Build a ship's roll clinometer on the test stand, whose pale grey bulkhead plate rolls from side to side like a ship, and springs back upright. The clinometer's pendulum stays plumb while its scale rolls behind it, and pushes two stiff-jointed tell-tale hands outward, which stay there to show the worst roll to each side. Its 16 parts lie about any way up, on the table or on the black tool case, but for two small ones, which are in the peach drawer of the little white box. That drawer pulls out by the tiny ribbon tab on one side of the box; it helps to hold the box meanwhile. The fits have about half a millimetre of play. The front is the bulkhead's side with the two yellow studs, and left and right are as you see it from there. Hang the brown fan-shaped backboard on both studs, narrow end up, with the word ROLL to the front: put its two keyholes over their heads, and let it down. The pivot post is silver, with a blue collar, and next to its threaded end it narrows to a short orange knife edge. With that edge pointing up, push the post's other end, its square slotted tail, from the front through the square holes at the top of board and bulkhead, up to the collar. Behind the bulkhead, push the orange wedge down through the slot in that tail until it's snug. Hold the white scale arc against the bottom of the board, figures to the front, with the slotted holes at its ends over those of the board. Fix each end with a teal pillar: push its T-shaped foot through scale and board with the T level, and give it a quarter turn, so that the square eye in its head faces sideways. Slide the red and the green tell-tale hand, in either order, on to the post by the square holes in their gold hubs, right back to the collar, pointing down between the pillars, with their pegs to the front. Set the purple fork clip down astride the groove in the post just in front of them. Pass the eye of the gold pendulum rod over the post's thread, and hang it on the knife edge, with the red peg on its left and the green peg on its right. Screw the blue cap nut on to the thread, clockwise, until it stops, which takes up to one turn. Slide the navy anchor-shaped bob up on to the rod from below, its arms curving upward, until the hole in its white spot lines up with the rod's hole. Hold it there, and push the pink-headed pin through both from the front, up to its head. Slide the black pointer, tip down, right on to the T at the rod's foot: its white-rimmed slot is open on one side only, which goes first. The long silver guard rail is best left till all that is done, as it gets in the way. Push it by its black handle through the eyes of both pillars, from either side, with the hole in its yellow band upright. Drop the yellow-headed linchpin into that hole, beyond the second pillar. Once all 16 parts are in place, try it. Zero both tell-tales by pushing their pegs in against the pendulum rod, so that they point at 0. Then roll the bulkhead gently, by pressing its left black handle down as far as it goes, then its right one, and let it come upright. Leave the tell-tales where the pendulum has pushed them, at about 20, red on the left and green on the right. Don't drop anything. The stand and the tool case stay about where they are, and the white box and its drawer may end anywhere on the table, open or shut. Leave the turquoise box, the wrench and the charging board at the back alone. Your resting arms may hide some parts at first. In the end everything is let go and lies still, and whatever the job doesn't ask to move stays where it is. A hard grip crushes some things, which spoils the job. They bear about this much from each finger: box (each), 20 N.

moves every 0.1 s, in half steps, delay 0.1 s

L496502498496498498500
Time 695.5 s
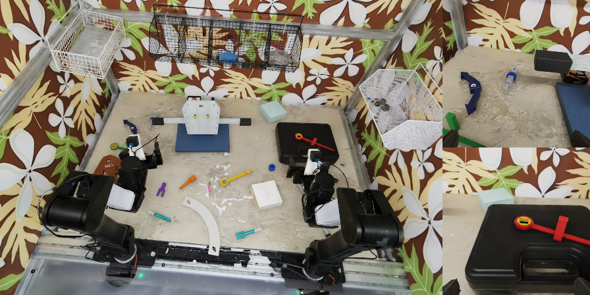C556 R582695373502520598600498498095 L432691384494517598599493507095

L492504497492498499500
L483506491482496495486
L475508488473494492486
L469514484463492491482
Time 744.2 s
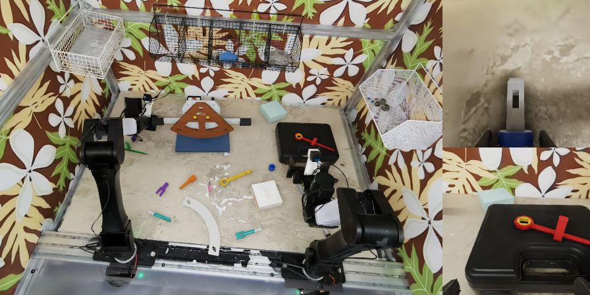C556 R582695373502520598600498498095 L426717436513569571598501481042

hold
L500504498
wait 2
L500500498500502500460
L500500498500502500460
L500502498500500500476
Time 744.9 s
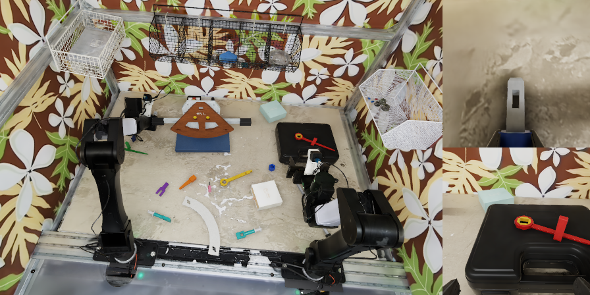C556 R582695373502520598600498498095 L426717436513569571598501481025

L502500498500502500475
L500500498500502500475
hold
hold
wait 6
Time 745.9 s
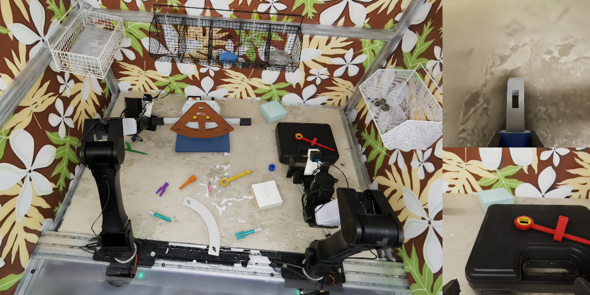C556 R582695373502520598600498498095 L427717436513569571598501481026

hold
L500492494
L497484492
L494460478500498500490
L491436465
L483400443500496498490
L475368436504494500490
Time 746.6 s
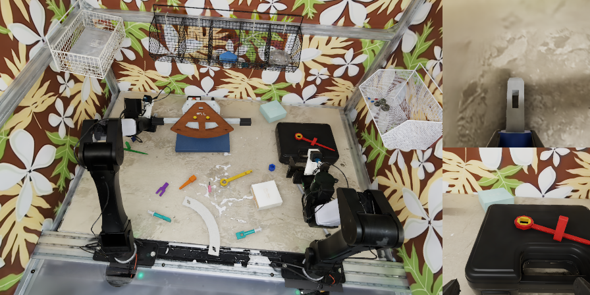C556 R582695373502520598600498498095 L427714431514571569598500480026

L466352427504492500490
L465356419502492500490
L487378411498494500490
L508400403492496501490
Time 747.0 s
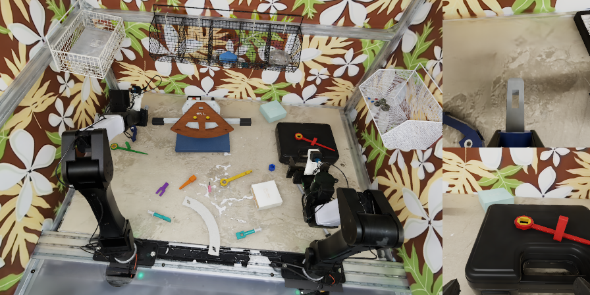C556 R582695373502520598600498498095 L422689422511567574599501484026

L535430411488500501490
L550450420486500501490
L562464427486502503490
L542482444488498501490
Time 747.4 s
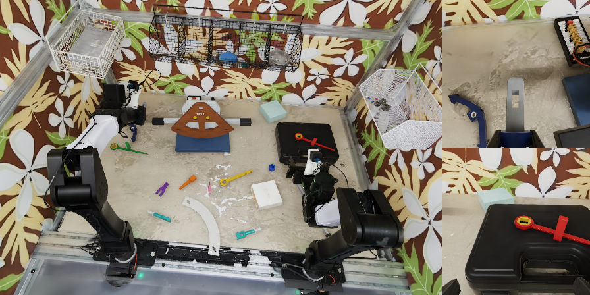C556 R582695373502520598600498498095 L430678411513569571598502480026

L536478447490494503490
L538472447492494503490
L547464442492494505490
L542464450494496502490
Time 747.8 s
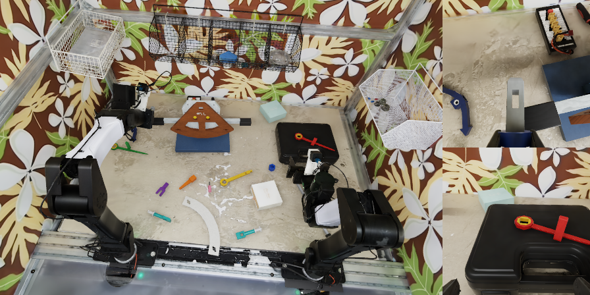C556 R582695373502520598600498498095 L438676404514572568597502477026

L538462451494494502490
L536458451494492504490
L546448448496492504490
L537442461502494502490
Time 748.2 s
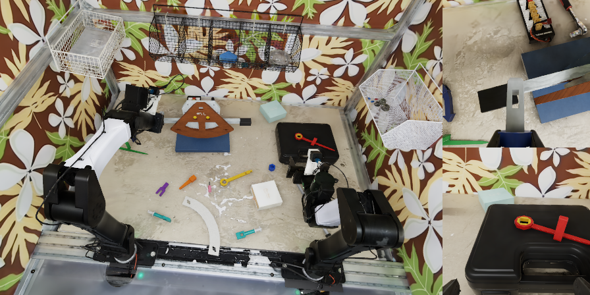C556 R582695373502520598600498498095 L448674397516576563596502474026

L537442463504490502490
L539446463502486502490
L551446458502484502490
L535450467504486502490
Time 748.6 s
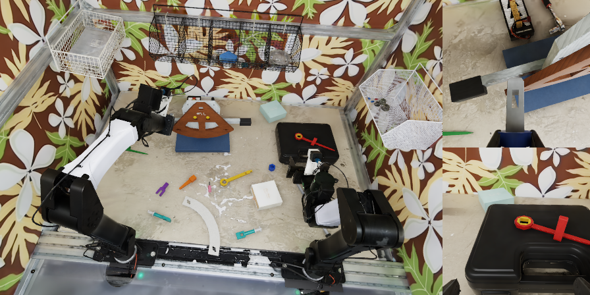C556 R582695373502520598600498498095 L459670391516577562596503472026

L532458475506478500490
L537464481508470497490
L553466484510464497490
L541470489510470495490
